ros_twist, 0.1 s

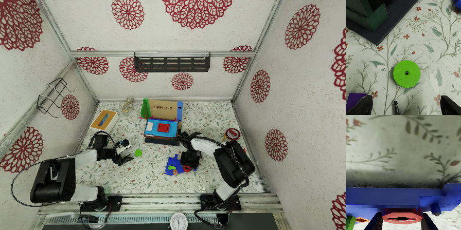R 178 -148 30, -22 11 -97, -28 -96 -5, 42. L 260 202 51, 33 -69 -64, -91 -42 -2, 78. Camera -130 -64 879, 64 0 -77, -1 -100 0

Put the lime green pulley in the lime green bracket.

right_twist: {linear: {x: 0.000, y: 0.000, z: 0.000}, angular: {x: 0.00, y: 0.00, z: -0.03}}
right_gripper: {position: 0.000}
left_twist: {linear: {x: 0.005, y: -0.011, z: -0.016}, angular: {x: 0.00, y: 0.00, z: 0.00}}
left_gripper: {position: 0.078}
